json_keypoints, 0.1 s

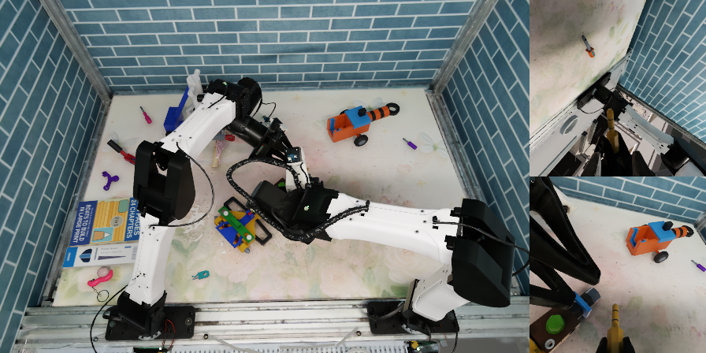R 285 -65 173, 85 -22 -48, -8 -95 30, 10. L 333 -35 186, -42 -82 -40, 27 -53 80, 24. Camera -100 31 833, 51 0 -86, -2 -100 -1
{"right": {"points": [183.7, -37.9, 231.3, 286.6, -50.4, 168.9, 284.2, -79.1, 178.0]}, "left": {"points": [383.2, 62.8, 233.4, 338.9, -46.9, 203.6, 326.9, -23.4, 167.8]}}

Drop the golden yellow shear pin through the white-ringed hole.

{"right": {"points": [198.5, -38.3, 234.0, 291.5, -52.6, 158.9, 289.7, -72.1, 163.1]}, "left": {"points": [381.8, 105.2, 239.7, 341.4, -6.9, 213.0, 332.6, 14.6, 174.3]}}
